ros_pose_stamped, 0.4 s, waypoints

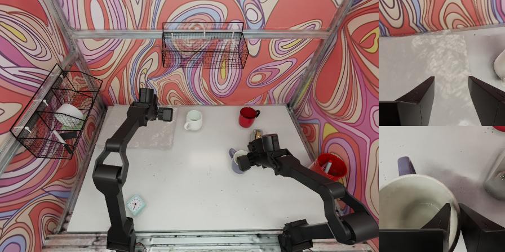R 346 -209 79, 61 24 -76, 36 -93 0, 6. L 533 228 173, 71 -10 -70, -13 -99 1, 35. Camera -133 68 865, 64 0 -76, 0 -100 0
right_pose: {position: {x: 0.3464, y: -0.2089, z: 0.0787}, orientation: {x: -0.921, y: -0.172, z: -0.342, w: 0.065}}
right_gripper: {position: 0.0062}
left_pose: {position: {x: 0.5330, y: 0.2281, z: 0.1731}, orientation: {x: 0.919, y: -0.060, z: 0.389, w: 0.029}}
left_gripper: {position: 0.0347}

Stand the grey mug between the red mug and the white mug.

right_pose: {position: {x: 0.3476, y: -0.2087, z: 0.0940}, orientation: {x: -0.922, y: -0.171, z: -0.341, w: 0.065}}
right_gripper: {position: 0.0000}
left_pose: {position: {x: 0.5331, y: 0.2281, z: 0.1731}, orientation: {x: 0.919, y: -0.060, z: 0.389, w: 0.029}}
left_gripper: {position: 0.0346}
